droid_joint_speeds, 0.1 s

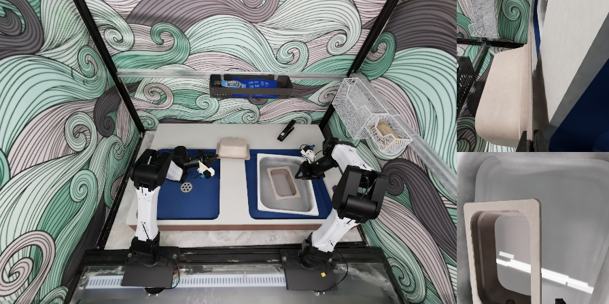R joints -16 103 78 -67 -24 -22, 325 -325 118, 9 40 -91, 11 -91 -39, 35. L joints -10 128 55 66 58 89, 439 78 108, 36 -93 -6, -13 2 -99, 3. Camera -142 21 857, 63 -1 -77, 2 -100 2

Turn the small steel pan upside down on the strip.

[0.00, 0.00, 0.00, 0.00, 0.00, 0.00, 0.61, -0.01, 0.15, 0.01, 0.07, 0.00, 0.04, 1.00]
